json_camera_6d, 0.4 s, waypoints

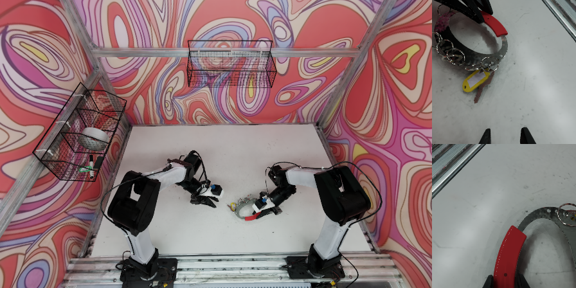R 172 297 848, -66 71 24, -51 -66 55, 18. L -6 245 843, 70 64 32, -38 71 -59, 24. Camera 880, 0 -63 -77
{"right": {"position": [0.172, 0.297, 0.848], "rotation": [-0.550, -0.239, -0.800, -0.512, -0.660, 0.550], "gripper": 0.018}, "left": {"position": [-0.006, 0.245, 0.843], "rotation": [0.609, -0.293, -0.737, -0.378, 0.710, -0.594], "gripper": 0.024}}

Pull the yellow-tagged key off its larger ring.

{"right": {"position": [0.171, 0.297, 0.849], "rotation": [-0.545, -0.252, -0.800, -0.503, -0.665, 0.552], "gripper": 0.000}, "left": {"position": [0.017, 0.248, 0.870], "rotation": [0.579, -0.187, -0.794, -0.537, 0.645, -0.544], "gripper": 0.021}}
